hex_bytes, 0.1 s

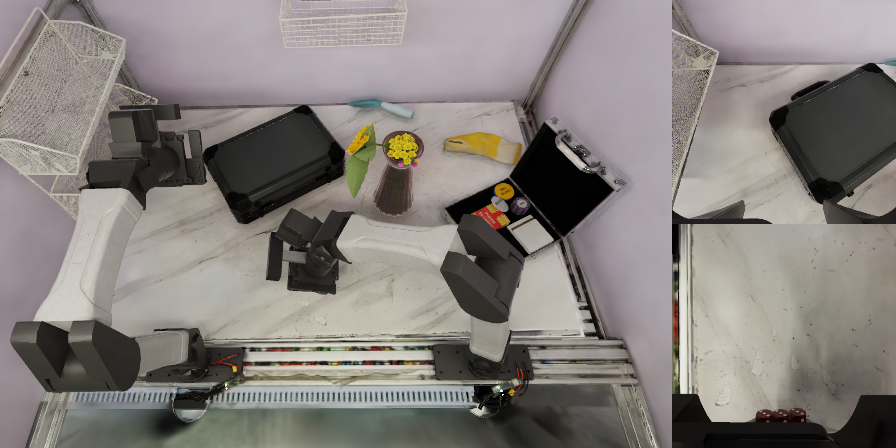R -45 833 309, -32 95 -1, -1 1 100, 44. L -326 657 481, -3 67 74, 100 1 3, 74. Camera 887, -2 88 48, 100 2 0

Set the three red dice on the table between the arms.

8078098568008008007CE800800800800800800000
